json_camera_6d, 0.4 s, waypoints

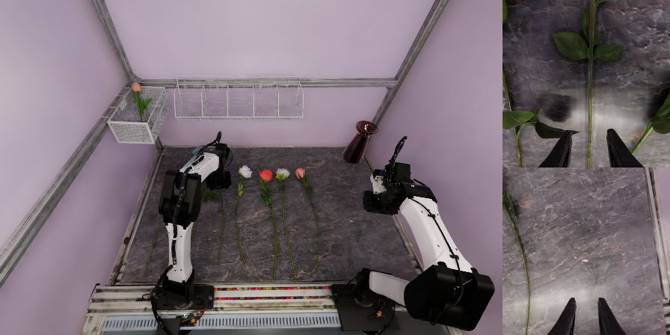R 436 140 801, 7 30 95, 99 13 -11, 24. L -142 96 987, -4 54 84, 98 -12 13, 35. Camera 866, 1 -66 -75
{"right": {"position": [0.436, 0.140, 0.801], "rotation": [0.154, -0.946, 0.284, 0.986, 0.127, -0.112], "gripper": 0.024}, "left": {"position": [-0.142, 0.096, 0.987], "rotation": [-0.177, -0.830, 0.529, 0.983, -0.125, 0.133], "gripper": 0.035}}

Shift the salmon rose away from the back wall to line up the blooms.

{"right": {"position": [0.436, 0.141, 0.801], "rotation": [0.154, -0.946, 0.285, 0.986, 0.126, -0.111], "gripper": 0.024}, "left": {"position": [-0.141, 0.113, 1.005], "rotation": [-0.175, -0.829, 0.531, 0.984, -0.122, 0.133], "gripper": 0.035}}
